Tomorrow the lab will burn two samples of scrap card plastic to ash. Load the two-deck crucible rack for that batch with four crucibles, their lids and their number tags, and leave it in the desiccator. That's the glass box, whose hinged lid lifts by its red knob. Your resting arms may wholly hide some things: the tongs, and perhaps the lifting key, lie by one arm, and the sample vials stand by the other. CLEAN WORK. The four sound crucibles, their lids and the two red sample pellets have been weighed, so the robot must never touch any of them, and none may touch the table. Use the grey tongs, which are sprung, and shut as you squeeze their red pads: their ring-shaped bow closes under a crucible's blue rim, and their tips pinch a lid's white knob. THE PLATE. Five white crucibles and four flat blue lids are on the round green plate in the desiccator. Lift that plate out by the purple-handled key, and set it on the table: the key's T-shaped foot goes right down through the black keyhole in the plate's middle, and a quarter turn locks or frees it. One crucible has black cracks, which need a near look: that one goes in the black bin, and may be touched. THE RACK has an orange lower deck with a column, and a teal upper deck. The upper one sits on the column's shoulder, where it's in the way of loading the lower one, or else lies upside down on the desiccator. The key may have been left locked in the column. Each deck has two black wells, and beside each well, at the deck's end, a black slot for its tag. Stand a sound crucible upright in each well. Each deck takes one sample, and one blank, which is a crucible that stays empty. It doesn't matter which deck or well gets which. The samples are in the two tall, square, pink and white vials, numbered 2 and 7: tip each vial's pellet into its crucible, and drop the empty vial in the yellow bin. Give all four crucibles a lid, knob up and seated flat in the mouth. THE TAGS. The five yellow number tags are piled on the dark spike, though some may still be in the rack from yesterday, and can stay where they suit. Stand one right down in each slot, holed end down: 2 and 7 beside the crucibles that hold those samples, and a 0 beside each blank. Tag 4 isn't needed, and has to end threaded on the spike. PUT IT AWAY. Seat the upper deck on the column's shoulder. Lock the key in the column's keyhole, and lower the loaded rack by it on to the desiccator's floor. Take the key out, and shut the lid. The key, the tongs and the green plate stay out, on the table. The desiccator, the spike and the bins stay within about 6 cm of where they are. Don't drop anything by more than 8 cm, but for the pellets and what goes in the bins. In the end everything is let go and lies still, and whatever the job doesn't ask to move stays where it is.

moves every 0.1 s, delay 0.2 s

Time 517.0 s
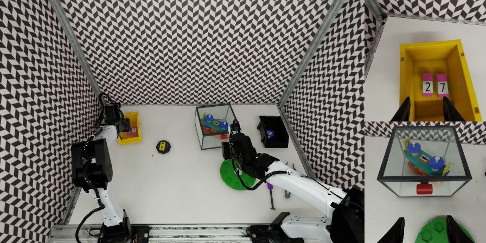C551 R553681364491560580599499512051 L422698407491572569599500513042

R499498501
R499498501
R499498500
done
